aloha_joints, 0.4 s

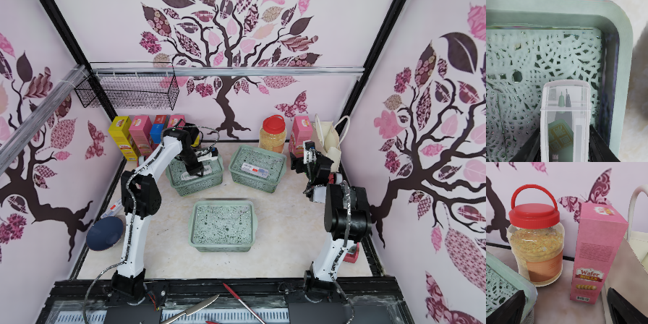R joints -9 107 50 48 -19 -8, 513 -326 171, 97 18 -14, 19 -98 8, 83. L joints -18 137 131 -76 11 52, 465 130 111, 9 -21 -97, -93 -36 -1, 42. Camera -128 -59 891, 64 -1 -77, -1 -100 0
[-0.315, 2.389, 2.281, -1.321, 0.190, 0.899, 0.46, -0.149, 1.870, 0.870, 0.840, -0.332, -0.136, 0.90]

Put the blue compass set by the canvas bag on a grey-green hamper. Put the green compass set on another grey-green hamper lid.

[-0.314, 2.382, 2.279, -1.314, 0.219, 0.896, 0.00, -0.166, 2.134, 0.887, 1.265, -0.201, -0.005, 0.91]
